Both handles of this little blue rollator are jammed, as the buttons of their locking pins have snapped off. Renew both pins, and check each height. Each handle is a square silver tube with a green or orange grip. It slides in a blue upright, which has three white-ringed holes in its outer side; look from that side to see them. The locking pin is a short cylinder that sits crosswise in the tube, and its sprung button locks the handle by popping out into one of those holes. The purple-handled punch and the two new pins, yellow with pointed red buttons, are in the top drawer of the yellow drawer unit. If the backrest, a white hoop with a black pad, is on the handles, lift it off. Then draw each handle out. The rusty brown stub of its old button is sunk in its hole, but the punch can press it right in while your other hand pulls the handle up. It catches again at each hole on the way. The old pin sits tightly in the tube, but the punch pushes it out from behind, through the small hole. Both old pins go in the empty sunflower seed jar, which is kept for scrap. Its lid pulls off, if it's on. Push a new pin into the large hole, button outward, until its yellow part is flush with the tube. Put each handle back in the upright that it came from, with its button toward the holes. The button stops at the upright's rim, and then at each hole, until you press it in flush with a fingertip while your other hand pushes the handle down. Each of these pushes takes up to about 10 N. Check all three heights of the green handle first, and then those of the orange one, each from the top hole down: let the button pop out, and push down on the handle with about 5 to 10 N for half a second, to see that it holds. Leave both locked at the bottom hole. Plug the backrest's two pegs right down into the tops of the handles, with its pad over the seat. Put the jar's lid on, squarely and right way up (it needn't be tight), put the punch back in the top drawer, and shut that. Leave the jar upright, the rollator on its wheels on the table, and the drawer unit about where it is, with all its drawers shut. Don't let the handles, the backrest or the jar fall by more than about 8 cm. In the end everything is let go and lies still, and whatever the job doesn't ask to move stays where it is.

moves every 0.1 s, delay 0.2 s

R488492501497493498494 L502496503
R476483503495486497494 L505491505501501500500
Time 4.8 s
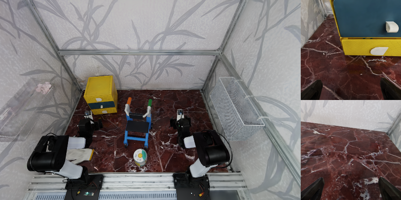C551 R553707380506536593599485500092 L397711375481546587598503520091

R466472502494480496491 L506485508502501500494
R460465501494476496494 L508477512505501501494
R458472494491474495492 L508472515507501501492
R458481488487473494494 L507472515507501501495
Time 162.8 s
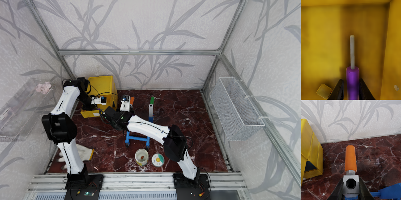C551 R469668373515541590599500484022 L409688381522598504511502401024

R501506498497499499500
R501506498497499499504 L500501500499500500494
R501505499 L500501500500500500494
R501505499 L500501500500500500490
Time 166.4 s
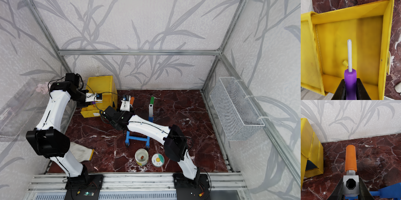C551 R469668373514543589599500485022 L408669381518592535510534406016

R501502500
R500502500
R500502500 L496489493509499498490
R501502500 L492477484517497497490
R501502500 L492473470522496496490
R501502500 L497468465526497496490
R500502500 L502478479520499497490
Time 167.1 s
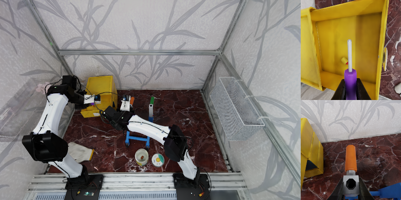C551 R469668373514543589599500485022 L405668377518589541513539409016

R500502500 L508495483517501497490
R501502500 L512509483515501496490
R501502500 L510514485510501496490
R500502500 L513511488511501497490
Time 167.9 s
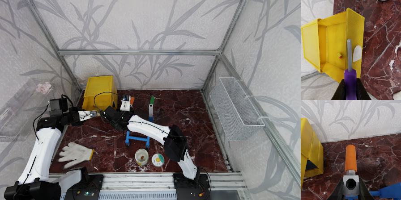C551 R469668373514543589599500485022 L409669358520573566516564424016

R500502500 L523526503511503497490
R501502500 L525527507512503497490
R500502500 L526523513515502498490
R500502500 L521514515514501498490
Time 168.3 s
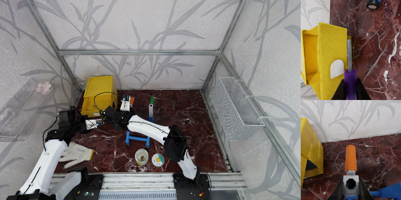C551 R469668373514543589599500485022 L416680355526568568513567427016

R500502500 L521510518516500497490
R501502500 L522505522518500496490
R501502500 L528509521519501495490
R500502500 L529510520518500495490
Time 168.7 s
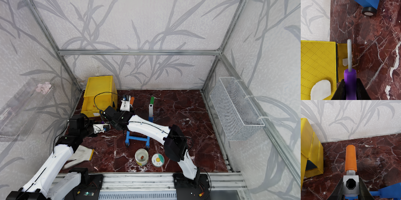C551 R469668373514543589599500485022 L424689357530562573510574433016

R500502500 L527505518519499494490
R500502500 L525499517520498493490
R500502500 L522494516521497492490
R501502500 L521492514521496492490
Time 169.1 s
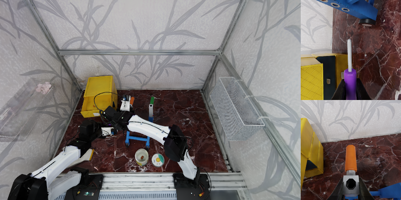C551 R469668373514543589599500485022 L434697359535553577509580441016

R501502500 L518486516522495492490
R500502500 L515480518523494492490
R500502500 L510473523524492492490
R501502500 L507470523523491493490
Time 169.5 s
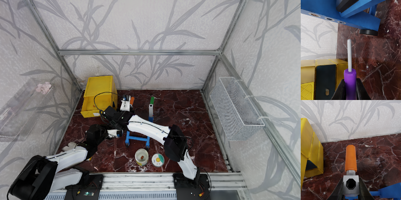C551 R469668373514543589599500485022 L441702362537542583511587451016

R501502500 L504470521521492493490
R500502500 L502471518518492494490
R500502500 L501473517516493495490
R501502500 L502474515515494495490
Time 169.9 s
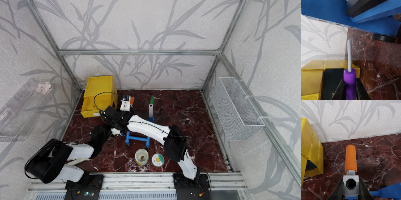C551 R469668373514543589599500485022 L444700367534529590515592464016

R501502500 L502478513513495496490
R500502500 L502482511511496497490
R500502500 L502484511510496497490
R501502500 L502486510509496498490
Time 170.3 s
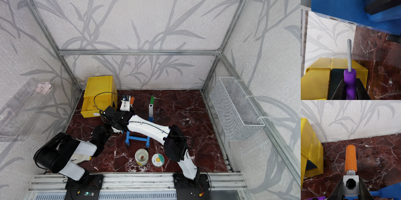C551 R469668373514543589599500485022 L444697372530520593518595474016

R501502500 L502487507507497498490
R500502500 L502488503506498498490
R500502500 L501489502505499498490
R500502500 L501490501505499498490
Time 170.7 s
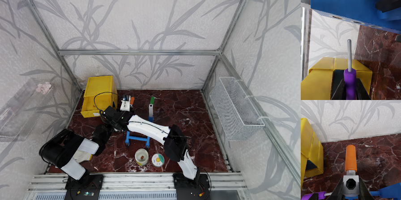C551 R469668373514543589599500485022 L444696374528516595518596478016

R500502500 L502492501504499498490
R500502500 L502492501504499498490
R501502500 L501494500503499498490
R500502500 L501495500
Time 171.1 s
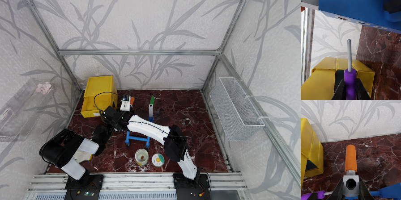C551 R469668373514543589599500485022 L444695374528514595519596480016

R500502500 L500497500
R500502500
R501502500
R501502500
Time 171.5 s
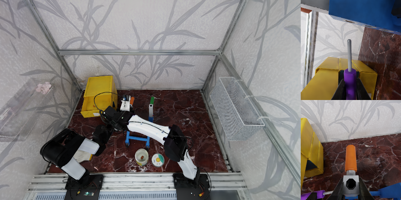C551 R469668373514543589599500485022 L444693374527511596520596483016

R501502500
R500502500
R500502500 L503501499
R500502500 L505502499499499500490
R501502500 L507501498
R500502500 L507500499
R501502500 L506500499499500500490
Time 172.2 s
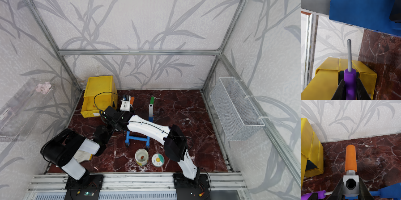C551 R469668373514543589599500485022 L446693374527511596520596483016

R501502500 L503502499
R500502500 L500503500
R501502500 L499503500
R501502500 L499503500
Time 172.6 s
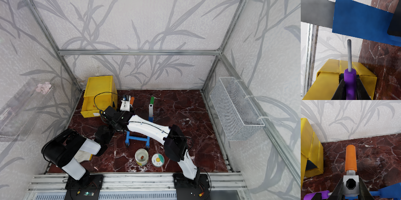C551 R469668373514543589599500485022 L448692374528510596521596484016

R500502500 L499503500
R500502500 L499503500
R501502500 L499502500
R501502500
R500502500
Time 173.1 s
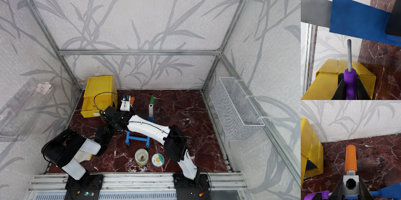C551 R469668373514543589599500485022 L448693374528511595520596483016

R500502500
R501502500 L500497500
R501502500 L500497500
R500502500 L500497500
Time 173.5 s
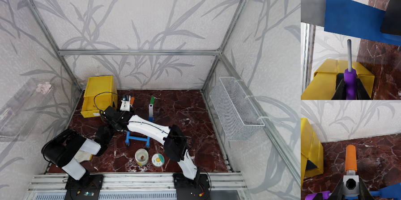C551 R469668373514543589599500485022 L448694373527513595520596481016

R500502500 L500497500
R500502500 L500496501
R501502500 L501494501
R500502500 L501496501
R501502500
R501502500 L500502500
R501502500 L500503500
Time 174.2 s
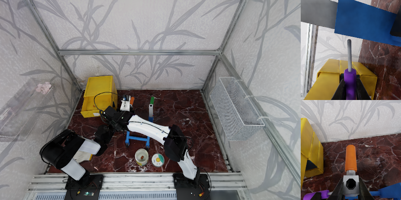C551 R469668373514543589599500485022 L448692374527511596521596483016

R500502500 L500503500
R501502500
R501502500
R500502500
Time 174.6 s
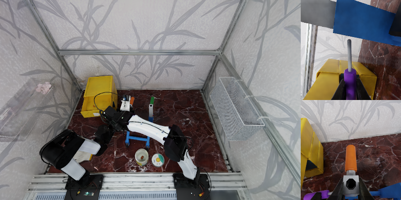C551 R469668373514543589599500485022 L448692374527511596521596483016

R500502500
R500502500
R501502500
R501502500
R501502500
R500502500 L502501499
R501502500 L504501499500499500490
R501502500 L506502499
R500502500 L508503499
R501502500 L505503499
R501502500 L503502499
R501502500 L502500499
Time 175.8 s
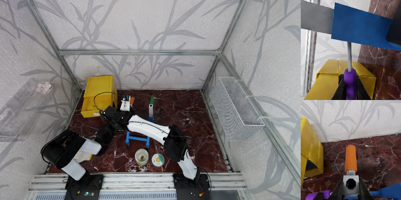C551 R469668373514543589599500485022 L449693374526512596520596483016

R500502500 L503500500
R500502500 L503500499
R500502500 L503500499
R501502500 L503499499
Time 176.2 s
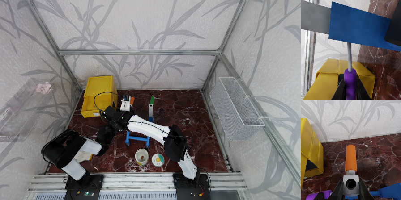C551 R469668373514543589599500485022 L449693374525512596520596482016

R501502500 L502499500
R501502500 L502499500
R501502500 L502499500
R500502500 L502499500
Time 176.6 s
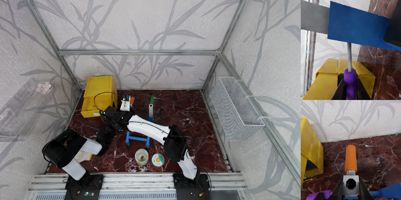C551 R469668373514543589599500485022 L449693374525512596521596483016

R501502500 L502499500
R501502500 L502499500
R501502500 L503498499
R500502500 L504498499
R501502500 L504498499
R501502500 L504498499
R500502500 L504498499
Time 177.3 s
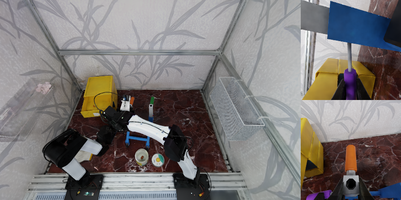C551 R469668373514543589599500485022 L449693374524512596521596483016

R500502500 L504498499
R500502500 L504498499
R501502500 L504498499
R501502500 L503499499
R500502500 L503498499
R501502500 L503499499
R501502500 L503499499
R501502500 L503499499
R501502500 L503499499
R500502500 L503499499
R501502500 L503499499
R500502500 L503499499
R501502500 L503499500
R500502500 L502498498
R501502500 L502498497
R501502500 L502498497
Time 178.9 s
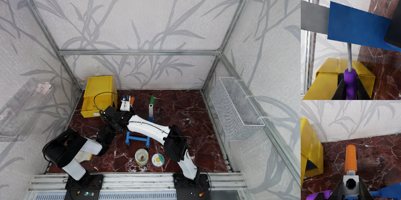C551 R469668373514543589599500485022 L449693373524512596521596483016

R501502500 L501498497
R500502500 L501499498
R501502500 L501499498
R501502500 L501499498
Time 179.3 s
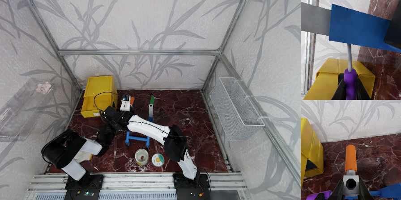C551 R469668373514543589599500485022 L450693373524512596520596483016

R500502500 L501499498
R501502500 L501499498
R501502500 L501499498
R501502500 L501499498
R501502500 L500499498
R500502500 L500499498
R500502500 L500499498
R501502500
R501502500
R501502500
R501502500
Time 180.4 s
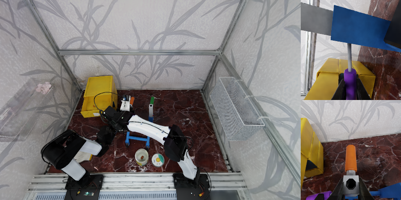C551 R469668373514543589599500485022 L450692373524512596521596483016

R501502500
R501502500 L502502500
R500502500 L504503500
L503502501
R502498501 L503502501
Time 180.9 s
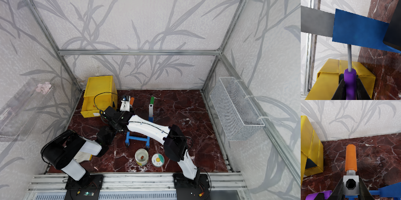C551 R468669373513544589599499486022 L450692372525511596521596483016

R502498501 L503502501
R501498501 L503502501
R502498501 L503502501
R501498500 L503502501
L503502501
L503502501
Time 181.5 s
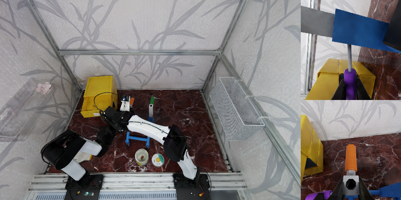C551 R468670373513544589599499486022 L450692372525511596521596483016

R501498500 L503502501
L503502501
R501498500 L503501501
R501498500 L503501501
R501498500 L503501501
R500495500501500501490 L502501501
R499493501 L502500500
R499491501502500502490
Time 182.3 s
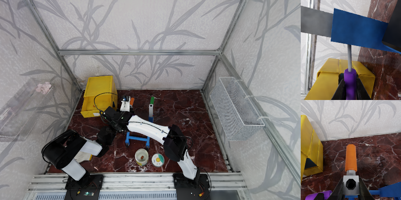C551 R468670373513544589599499486022 L450692372524511596521596483016

R499488501 L502499500
R499486501502500502490
R500484501503501502490
R499482501503501502490 L501500500
R499480502503501503490 L501499500500502500490
R499480502503501503490 L500500500
R500480501504501503490 L499500500
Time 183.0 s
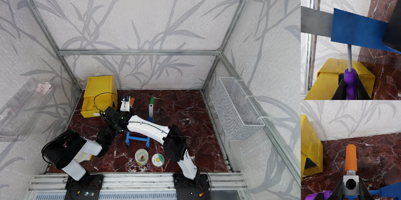C551 R468670373513544589599499486022 L450692372524511596521596483016

R500480501504500504490
R500480501504500504490
R500481501504500503490
R499481501504500503490
R500481501504500503490
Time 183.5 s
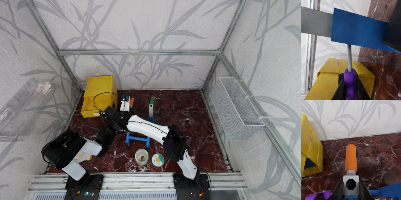C551 R468670373514544589599499485022 L450692372524511596521596483016

R500481501504500503490
R500482501503500503490
R500482501503501503490
R500482501503501503490
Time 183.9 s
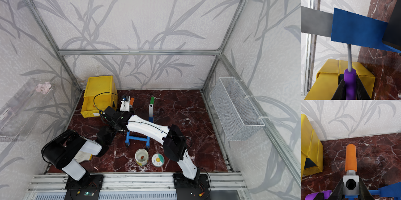C551 R468670373514544589599499485022 L450692373526511596521596483016

R499483502504501503490
R499483502504500503490
R499484502504500503490
R499484502504500503490 L498500501
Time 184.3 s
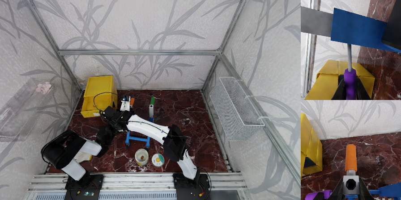C551 R469670373514546588599498485022 L450693372527511596521596483016

R499484502504501503490 L498500501
R499485502504500503490
R499485502504500503490
R499485502504501502490
R499486502504501503490
R499486502504501503490
R499486502504501502490
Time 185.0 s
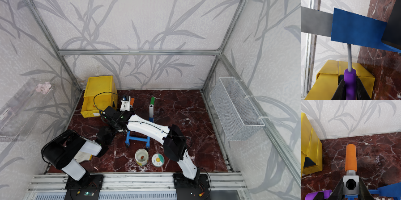C551 R469670373514546588599498486022 L450692372527511596521596483016

R499486502504501502490
R499486502504501503490
R499487502505501503490
R500488502505502503490
